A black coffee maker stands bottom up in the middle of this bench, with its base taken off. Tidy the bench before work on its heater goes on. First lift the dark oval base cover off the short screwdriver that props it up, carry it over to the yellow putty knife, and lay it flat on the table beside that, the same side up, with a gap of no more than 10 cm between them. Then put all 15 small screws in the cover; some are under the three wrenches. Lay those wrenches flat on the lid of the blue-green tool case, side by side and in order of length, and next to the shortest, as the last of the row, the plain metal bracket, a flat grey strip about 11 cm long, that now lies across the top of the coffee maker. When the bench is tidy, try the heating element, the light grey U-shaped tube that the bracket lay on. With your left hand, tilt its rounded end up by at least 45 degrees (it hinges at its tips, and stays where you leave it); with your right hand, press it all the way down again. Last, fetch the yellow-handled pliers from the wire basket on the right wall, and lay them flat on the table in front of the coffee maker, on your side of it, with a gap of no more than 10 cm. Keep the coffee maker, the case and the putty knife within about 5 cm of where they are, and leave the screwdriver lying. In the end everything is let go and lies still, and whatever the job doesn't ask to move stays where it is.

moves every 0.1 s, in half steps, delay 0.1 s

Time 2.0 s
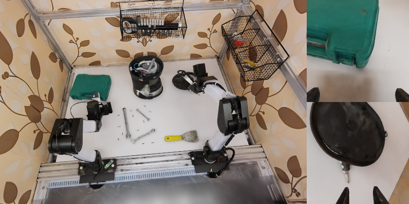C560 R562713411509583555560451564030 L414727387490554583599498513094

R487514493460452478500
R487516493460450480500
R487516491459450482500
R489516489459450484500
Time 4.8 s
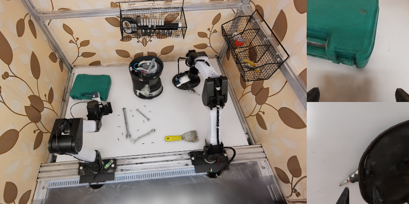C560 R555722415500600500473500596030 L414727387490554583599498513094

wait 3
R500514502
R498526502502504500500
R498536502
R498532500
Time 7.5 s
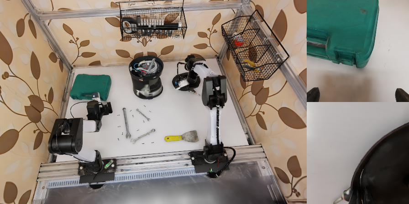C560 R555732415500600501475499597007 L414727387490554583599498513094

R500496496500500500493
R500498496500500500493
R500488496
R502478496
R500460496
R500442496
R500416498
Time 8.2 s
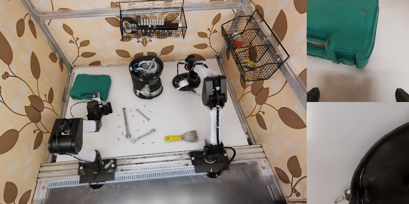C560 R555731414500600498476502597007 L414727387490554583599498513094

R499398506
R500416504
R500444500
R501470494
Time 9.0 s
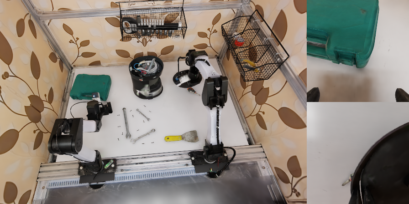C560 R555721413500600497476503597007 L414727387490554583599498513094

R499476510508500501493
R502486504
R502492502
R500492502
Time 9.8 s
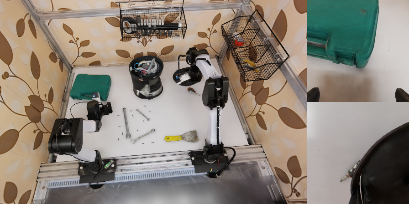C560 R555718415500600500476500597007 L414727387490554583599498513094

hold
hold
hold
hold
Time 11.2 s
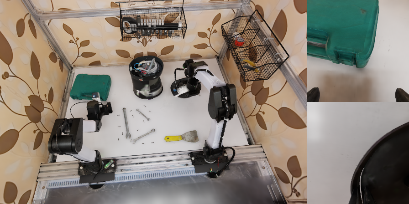C560 R549718390500600499475501597007 L414727387490554583599498513094

R470504429
R470504429
R470506427
R470506425
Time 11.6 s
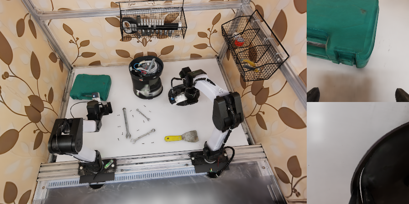C560 R545718377500600500474500597007 L414727387490554583599498513094

R473508423
R475508423
R475508423
R476520428
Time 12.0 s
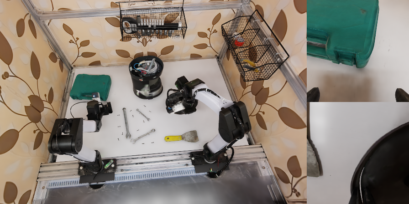C560 R540718361499600501473499596007 L414727387490554583599498513094

R476534432498506498493
R482556448498506498493
R487566469498506498493
R489554489
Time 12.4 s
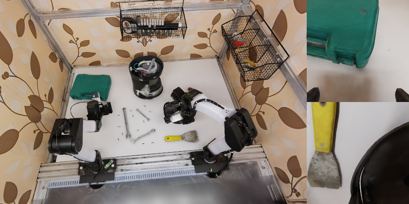C560 R538723351500600499473501596007 L414727387490554583599498513094

R488546505
R487544511
R489548507
R494540503
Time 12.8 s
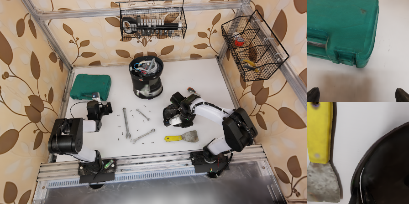C560 R537730350499600501476499597007 L414727387490554583599498513094

R494536503
R494532503
R496534502
R498536500496498496493
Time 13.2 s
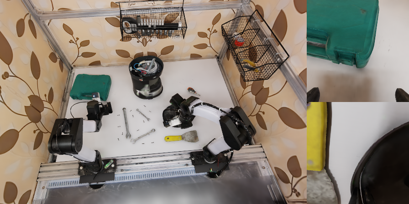C560 R537733350498600501476498597007 L414727387490554583599498513094

R498530498496498496493
R500532498494498495494
R500532496495498493494
R503532494493498493494
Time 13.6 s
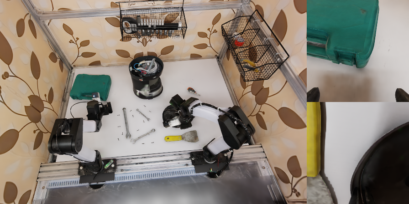C560 R536735351498600503476497597007 L414727387490554583599498513094

R503528492493498493494
R503524492493498493494
R503522492493498493494
R505520490493498493494
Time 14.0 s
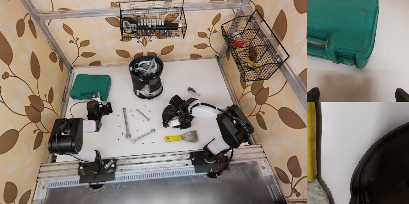C560 R536736351497600503476497597007 L414727387490554583599498513094

R505520490493498493494
R505520490493498493494
R505518490493498493494
R505510492494498495494
R505506492
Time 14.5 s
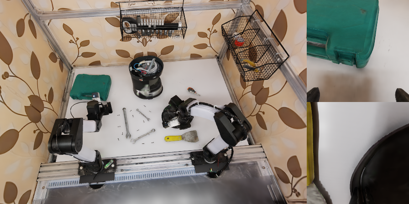C560 R536738351499600501476498597006 L414727387490554583599498513094

R505504492
R503504494
R503504494
R505504494
R503504494
R503504494
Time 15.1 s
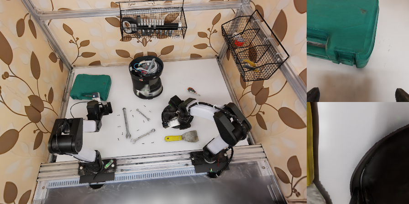C560 R536738351499600501476499597006 L414727387490554583599498513094

R503504494
R503504494
R503504494
R503504494498500498518 L523502484490500497460
R503504494498500498518 L545502468482500494460
R505474494498500500515 L564502453475498492468
R502442500 L563498449471494491488
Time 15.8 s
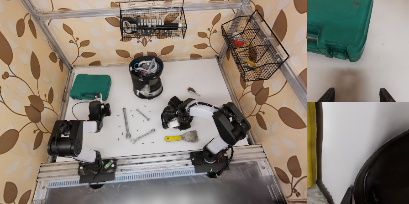C560 R536738350501600500475500597023 L421727383495559580600497509050

R514420503 L555506447467490491493
R519400512506504505500 L549512442463488491500
R541412516507506507500 L550516436462488493500
R565434512506506505500 L550516434462486493500
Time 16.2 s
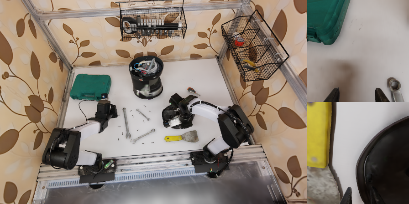C560 R539729350501600499477502597024 L433727377499571571599493509044

R582456509504506502500 L550512434462486495500
R584466507504502502500 L548508436464486495500
R584472505504500502500 L546504438464486495500
R584474505504500502500 L546506436464486497500
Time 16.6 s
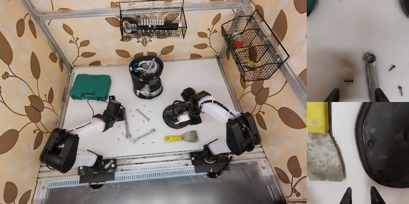C560 R553725352501600498484503599024 L445728368503581558599490510044

R556478505506496503500 L522508452472486500500
R550478504506494503500 L518512453474486502500
R546480504508494503500 L516512455474488502500
R552480507508498503500 L524508458476490500500
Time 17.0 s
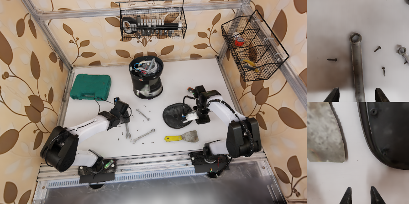C560 R562724352501600496486504599024 L451729362503588547598489514044

R536480507508498503500 L519502470484492501500
R528482506508496501500 L504502478488492501500
R526482506508496501500 L495504486492492501500
R527480508508498501500 L493502491494494503500
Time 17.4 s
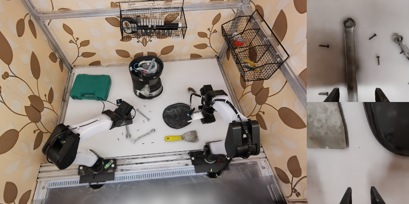C560 R567723352501600496486504599024 L454729359503590543598489517044

R525480508510500501500 L495500493494496501500
R523478510510498501500 L497500494
R521478510510498501500 L496500496
R521478510510500501500
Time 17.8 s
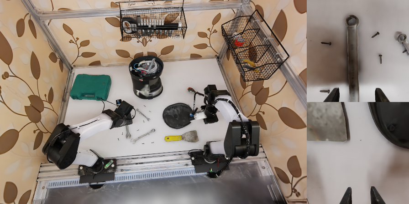C560 R570723352501600496487504599024 L454729359502591542598490519044

R521476512510500501500
R515476513510500501500
R509476513512498501500
R505476514512498501500
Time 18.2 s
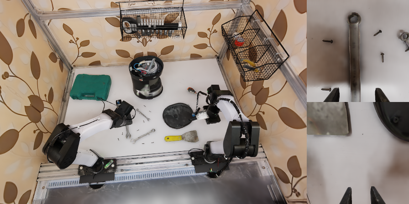C560 R573723352500600495487505599024 L454729358501591540598491519044

R505478514512500501500
R505476514512500501500
R505476514512500501500
R503478514510500501500
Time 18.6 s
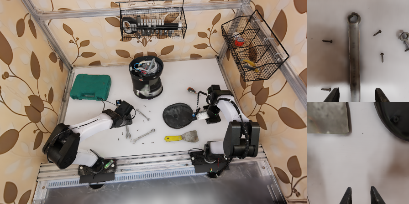C560 R573723352500600496487504599024 L454729358501591540598490519044

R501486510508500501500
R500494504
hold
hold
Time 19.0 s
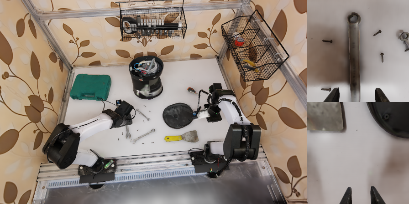C560 R574720354500600500487500599024 L454729358501591540598490519044

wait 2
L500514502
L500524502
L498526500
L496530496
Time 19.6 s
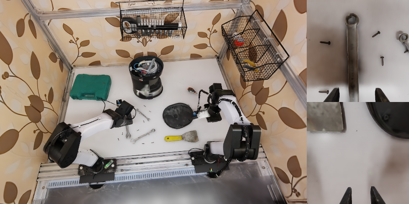C560 R573720354500600500487500599024 L454730359501591541598490519044

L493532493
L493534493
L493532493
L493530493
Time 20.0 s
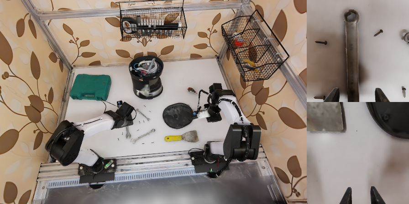C560 R573720354500600500487500599024 L454734359502591541598490519044

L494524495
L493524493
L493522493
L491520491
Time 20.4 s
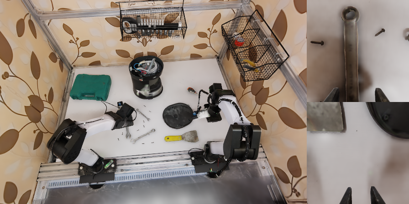C560 R573720354500600500487500599024 L455736359502591541598489519044

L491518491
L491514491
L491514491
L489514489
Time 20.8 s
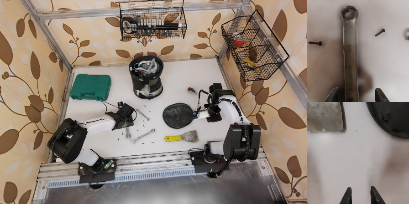C560 R573720354500600500487500599024 L455736360502591542598489519044

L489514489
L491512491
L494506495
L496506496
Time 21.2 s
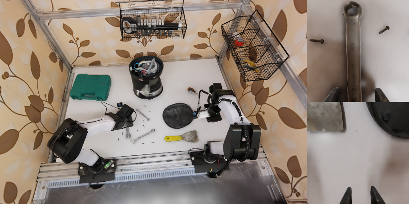C560 R573720354500600500487500599024 L454737359502591541598489519044

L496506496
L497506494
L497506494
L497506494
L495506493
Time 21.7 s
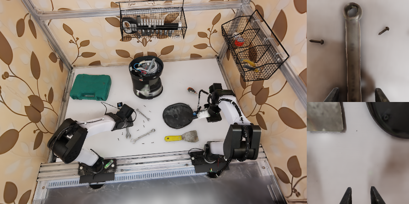C560 R573720354500600500487500599024 L454737359502591542598489519044

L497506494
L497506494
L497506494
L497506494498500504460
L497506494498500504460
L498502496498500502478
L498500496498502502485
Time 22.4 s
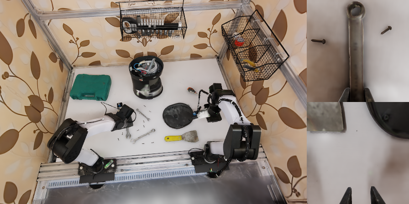C560 R573720354500600500487500599024 L454738359501591542598490519016

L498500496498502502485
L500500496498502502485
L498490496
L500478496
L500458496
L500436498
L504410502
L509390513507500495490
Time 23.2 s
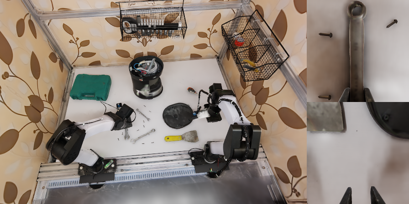C560 R573720354500600500487500599024 L452734356499593537598494519016

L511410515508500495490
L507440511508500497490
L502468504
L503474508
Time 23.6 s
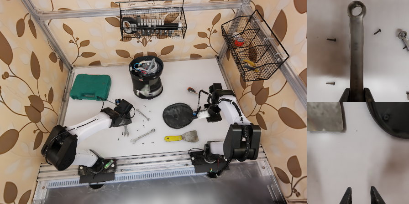C560 R573720354500600500487500599024 L453726357500592538598492519016

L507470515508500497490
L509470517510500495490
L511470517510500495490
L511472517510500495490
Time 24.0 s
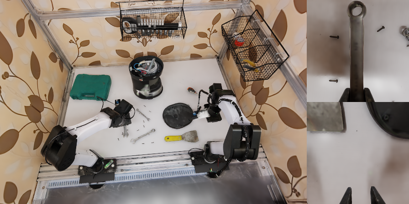C560 R573720354500600500487500599024 L452725357500592538598492519016

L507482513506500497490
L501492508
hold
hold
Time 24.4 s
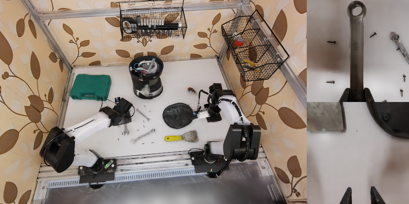C560 R573720354500600500487500599024 L453723358502591540598490518016

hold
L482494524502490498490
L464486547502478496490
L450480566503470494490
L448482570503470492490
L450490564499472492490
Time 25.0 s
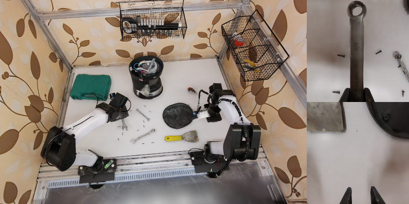C560 R573720354500600500487500599024 L446719367497590544594487532016

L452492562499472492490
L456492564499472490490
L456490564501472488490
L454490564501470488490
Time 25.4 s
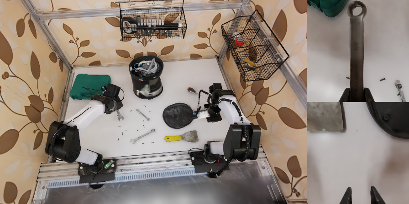C560 R573720354500600500487500599024 L438716377493589545588485544016

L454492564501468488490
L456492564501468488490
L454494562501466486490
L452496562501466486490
